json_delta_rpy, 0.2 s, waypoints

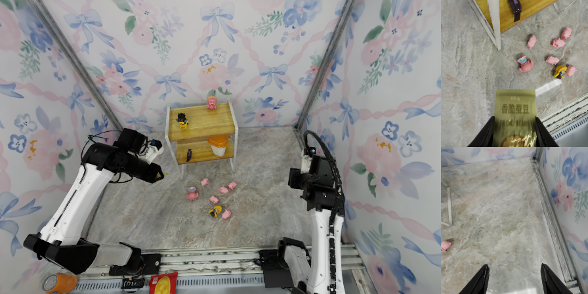R 249 -365 260, 69 -13 -71, -18 -98 0, 54. L 263 186 276, 26 -27 -93, -43 -89 14, 43. Camera -100 -71 892, 62 1 -78, -3 -100 -3

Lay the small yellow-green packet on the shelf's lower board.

{"right": {"position": {"x": -0.1, "y": -0.1, "z": -0.2}, "rotation": {"roll": 0.0, "pitch": 0.1, "yaw": 0.0}}, "left": {"position": {"x": 28.9, "y": 12.4, "z": 28.2}, "rotation": {"roll": -7.0, "pitch": -8.1, "yaw": -10.1}}}
